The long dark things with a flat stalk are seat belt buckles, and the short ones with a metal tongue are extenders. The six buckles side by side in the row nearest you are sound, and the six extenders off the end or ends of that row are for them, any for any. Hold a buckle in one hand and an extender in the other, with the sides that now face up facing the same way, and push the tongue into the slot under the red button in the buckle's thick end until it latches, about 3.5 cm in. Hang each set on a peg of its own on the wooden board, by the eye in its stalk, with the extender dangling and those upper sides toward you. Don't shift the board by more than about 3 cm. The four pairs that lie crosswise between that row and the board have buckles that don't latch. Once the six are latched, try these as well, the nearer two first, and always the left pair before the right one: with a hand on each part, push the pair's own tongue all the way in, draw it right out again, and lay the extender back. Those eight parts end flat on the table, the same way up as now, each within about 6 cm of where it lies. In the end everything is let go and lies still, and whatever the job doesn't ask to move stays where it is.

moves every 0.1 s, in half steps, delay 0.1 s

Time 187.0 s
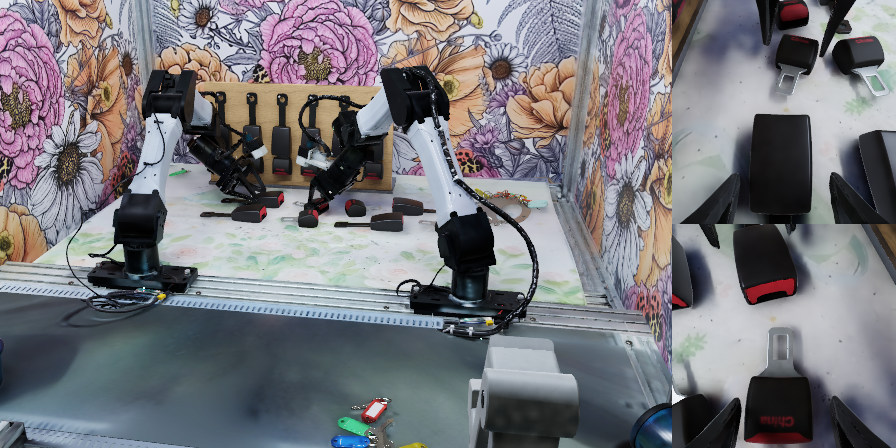C522 R489642642445577531547498588065 L452643651579559482477501403065

R504516489 L499522506
R504514489496496501500 L499518506
R504512489496496501500 L499518506
R505512487496496501500 L499516506
R504512489 L499516506
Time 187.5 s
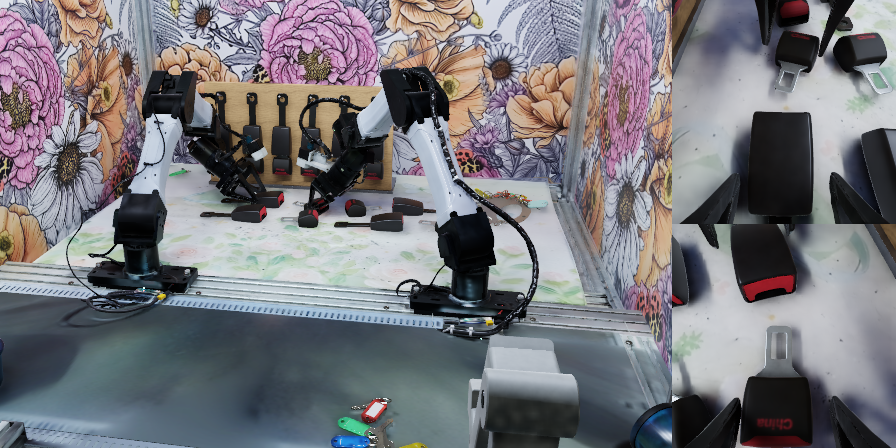C522 R489643642444577531546498589065 L452643651579559482477501403065

R502510490 L499516504
R499502496 L499512504
L500508502
hold
hold
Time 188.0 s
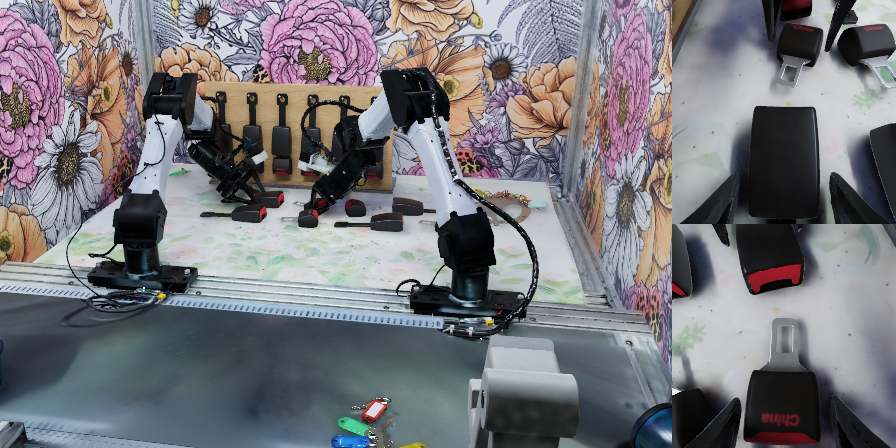C522 R490644641444577529545500589065 L453646651579559483477502403065

hold
R500500500500500500460 L500498500500500500460
R500500500500500500460 L500500500500500500460
R500500500500500500460 L500498500500500500460
R500500500500500500460 L500500500500500500460
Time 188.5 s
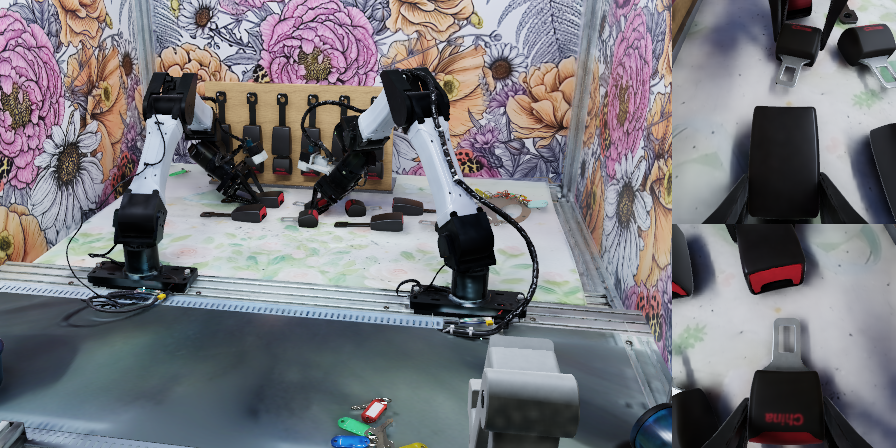C522 R490644641444577529545500589050 L453646651579559483477502403047

R500500500500500500460 L500500500500500500460
L500500500500500500460
R496496509500486500490 L498500500
R492494519500474498490 L500498500
R488494528500462498490 L500500500
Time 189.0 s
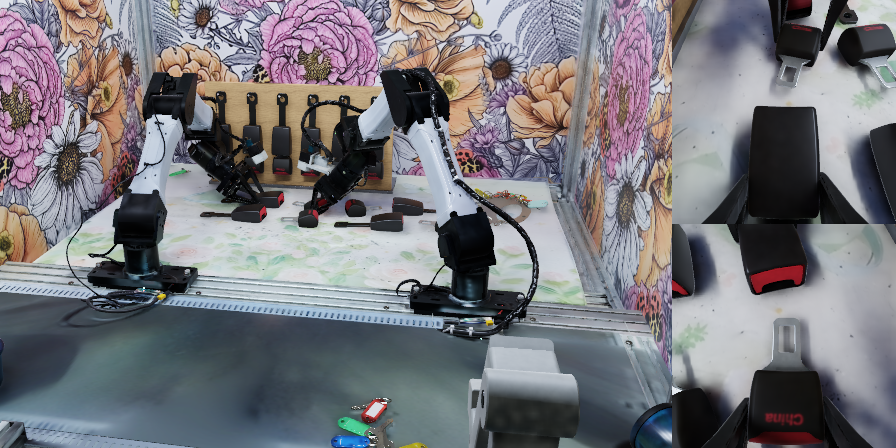C522 R489644641443577527542500591050 L453646651579559483477502403047

R487494526500454498490
R493496507498464498490
R496496489494476499490
R499498477492488498490
R497496485494492499490
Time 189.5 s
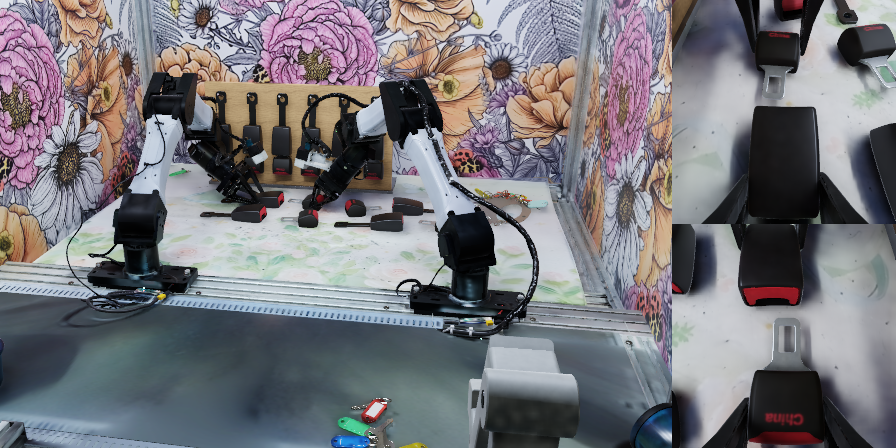C522 R488644647439577518525498597050 L453646651579559483477502403047

R498496491
R497496493
R497496495
R496496497
R496496499
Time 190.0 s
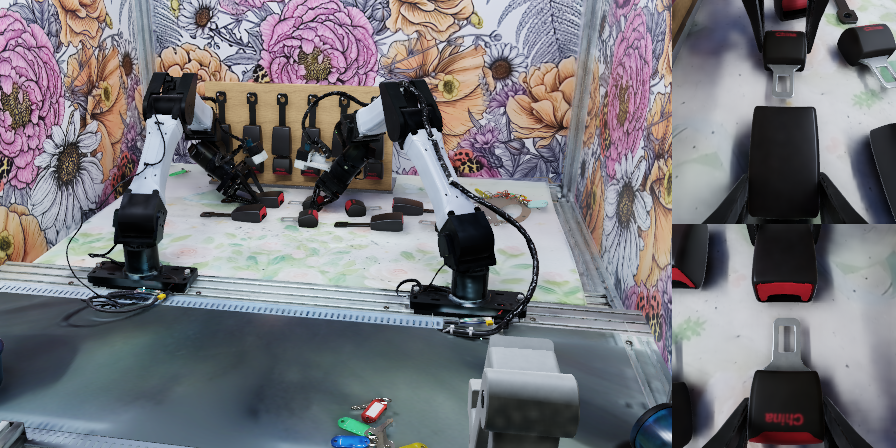C522 R488644646439578514522500598050 L453646651579559483477502403047

R496496501
R497496504
R497496504
R497496504
R498496502
R500496502
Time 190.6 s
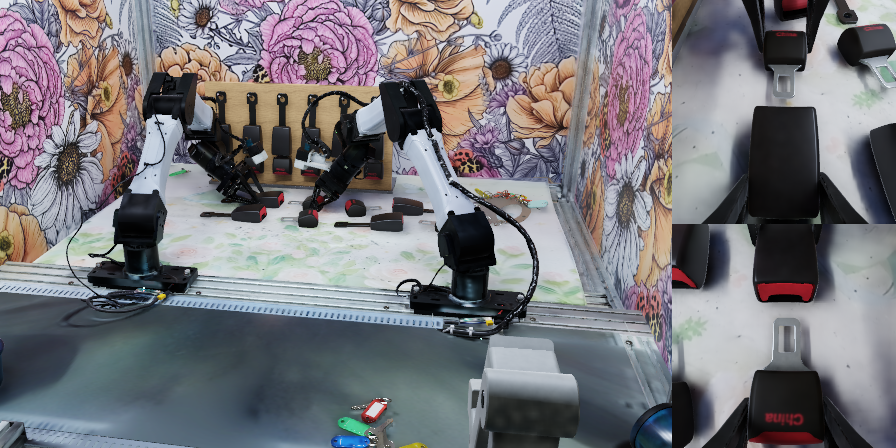C522 R488644646439578514522500598050 L453646651579559483477502403047

R500496502
R500496502
R498504500500498500490
R496510497498496498490
R488512500
R480514500
R475510501
R468508497
R466506497
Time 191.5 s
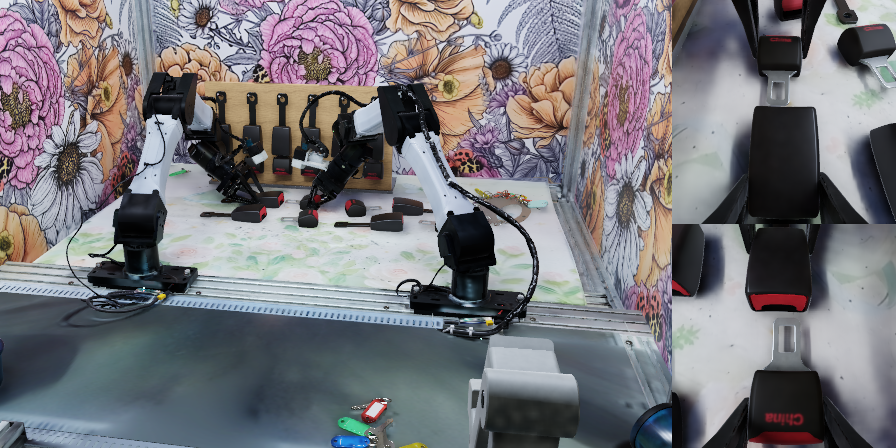C522 R486644647438577514521499598050 L453646651579559483477502403047

R470504496496502497490
R474502499497504495490
R475500501497504495490
R473492505500502498490 L504494499
R471484502 L509488496500502498490
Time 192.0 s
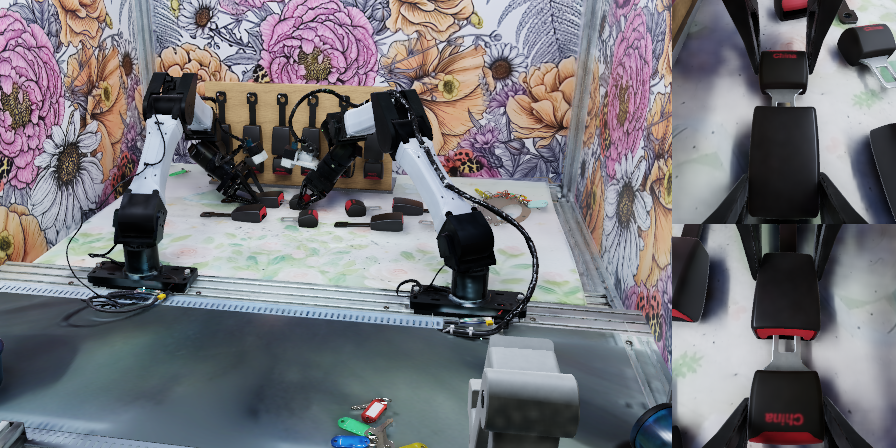C522 R479644648438577512519500598050 L453646651579559483477502403047

R471476500504500503490 L511482494499502496490
R467470503505498505490 L516476493499504496490
R471470504507498506490 L515476495
R473470505507498506490 L513476495
R473472503507498506490 L511478496
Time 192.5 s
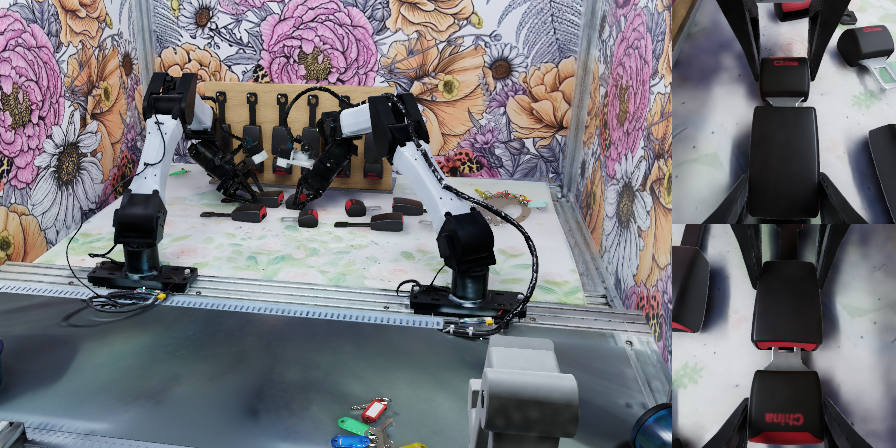C522 R477644648438578512519501598050 L452645651579559482477502403047

R477474503507498506490 L511480498
R477474503507498506490 L511480498
R477474503507498506490 L511480498
R479476504507498506490 L511480498
R481478504507498506490 L511484498
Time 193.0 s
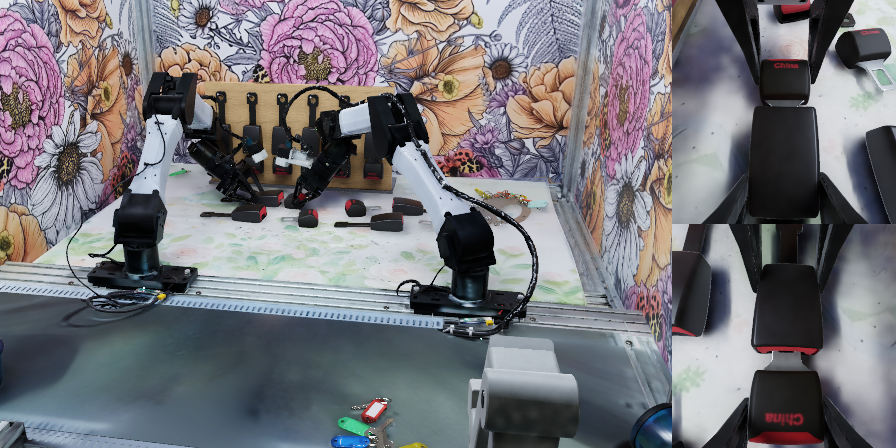C522 R476643648438578512519500598050 L452645651579559482477501403047

R483480505507498506490 L511488498
R489482504505498505490 L510490500
R489482504505498505490 L510490500
R489482504505498505490 L510490500
R489482504505498505490 L510490500
R489482504505498505490 L508490500
R489482504505498505490 L508490500
R489484504505498503490 L508490500
R491484504505498503490 L508490500
R491484504505498503490 L508490500
R491484504505498503490 L508492500
R491484504505498503490 L508492500
R491484504505498503490 L508492500
R491486504 L506492499
R491486504 L506492499
R491484504505498503490 L506492499
R491486504 L508492500
R491486504 L506492499
R499488504504500501490 L502494502
R508492502502502500490 L499494504502498498490
R516496501500502498490 L495496505
R524500501499504496490 L491498506504498503490
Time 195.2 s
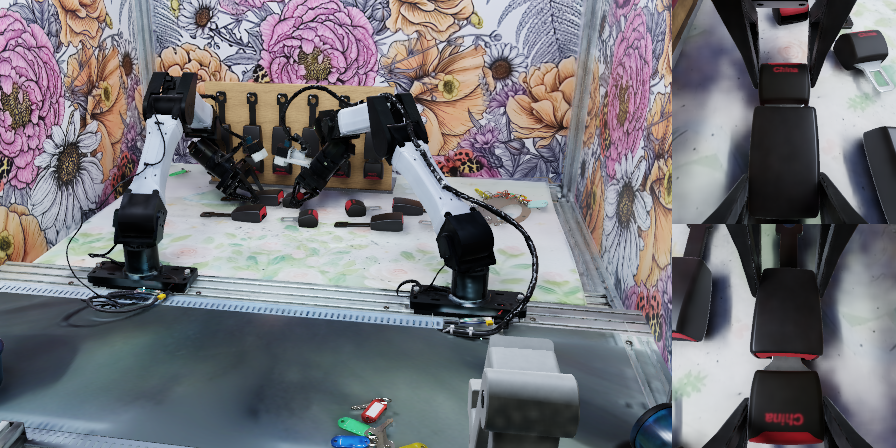C522 R475643648438577512520500598050 L452644651579559482476501403047

R533504501497504493490 L486500507
R541506500496506491490 L483502511503496505490
R547510499494508491490 L479502512505496505490
R555514499492508488490 L475504513505496507490
R555514499492508488490 L475506513505496507490
R554516497492508488490 L475506513505496507490
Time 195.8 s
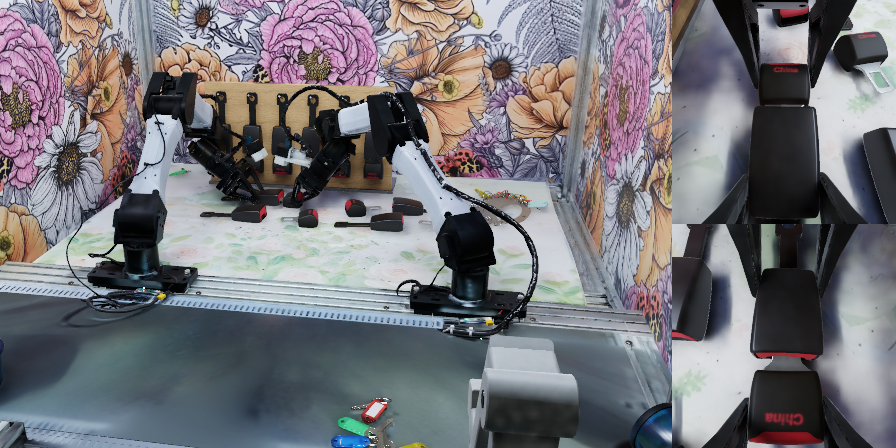C522 R475642648438577513520500598050 L453644651579559482476501403047

R554516497492508488490 L475506513505496507490
R553516499492508488490 L475506513504496509490
R551516498490508488490 L473508513504496509490
R551518498490508488490 L473508513504496509490
R548516496492508488490 L475508513504496509490
R544518493490506488490 L475508511504496509490
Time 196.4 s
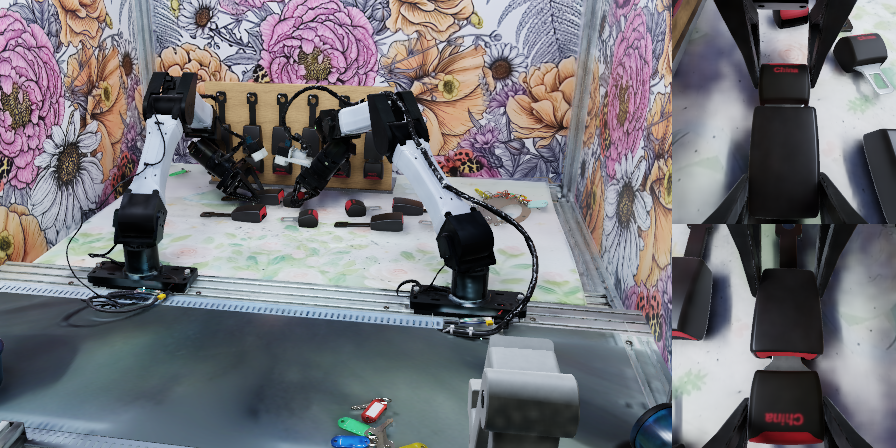C522 R476642648438577513520499598050 L453644651579558482477501403047

R540518494492506488490 L480508510504498509490
R529518496492504490490 L480508508504498509490
R515518495493504493490 L483506505503498507490
R507516495495502495490 L485504503501498506490
R501512496 L492500500
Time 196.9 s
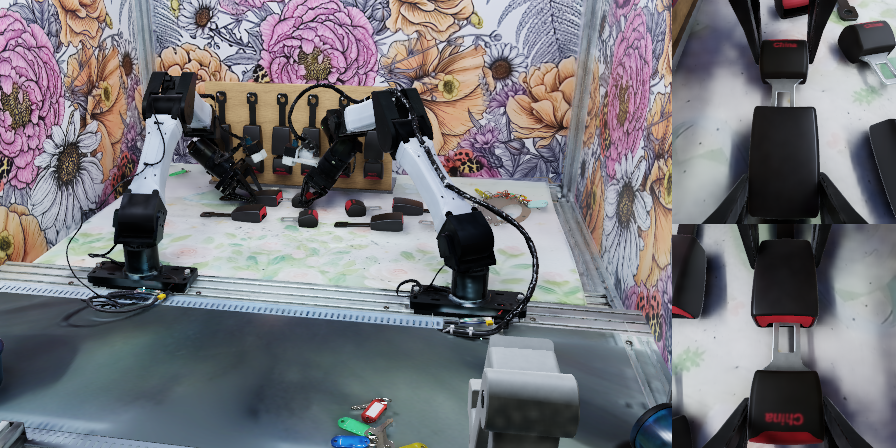C522 R481643648441580513522501598050 L451645652577561484477504403047

R499512496 L499496496
R498510498 L504496493
R498510498 L506496493
R498510498 L506496493
R498510498 L506496493
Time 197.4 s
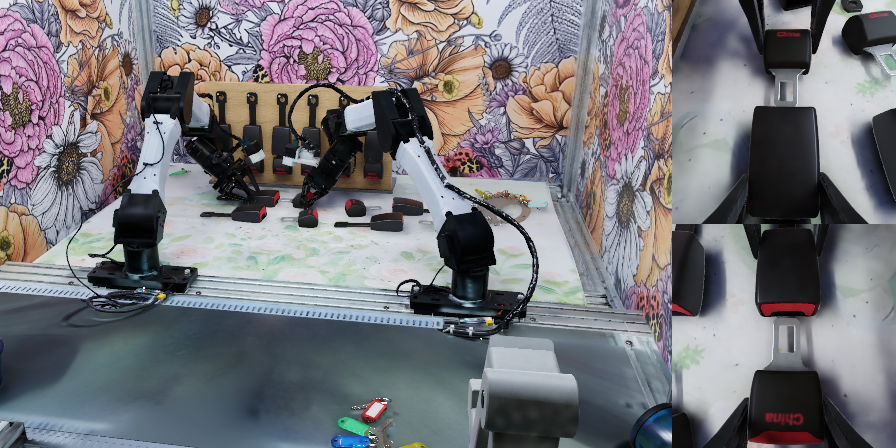C522 R481643648442580513522501597050 L450645653577563485477504403047

R498510498 L506496493
R498510498 L506496493
R500510500 L503496495
R500510500 L503496495
R500508500 L501498496
R500510498
R500510498
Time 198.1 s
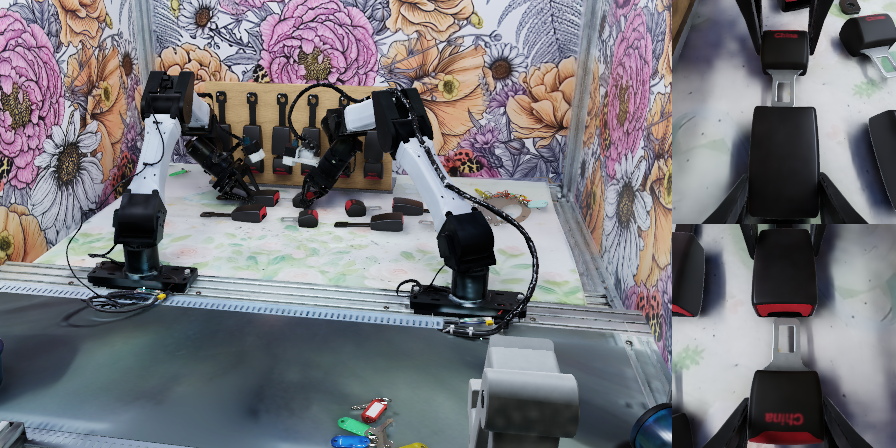C522 R481642648442580513522501597050 L450645652576562484477503403047

R500510498
R500510498
R523502488502502502490 L511496496497500495490
R543494478503506507490 L518494493497502493490
R555492462504530509490 L515500495497500493490
R560486457505554507490 L515508495497500493490
R540494475505548505490 L513508497499500494490
R518500504507534504490 L512504502501500494490
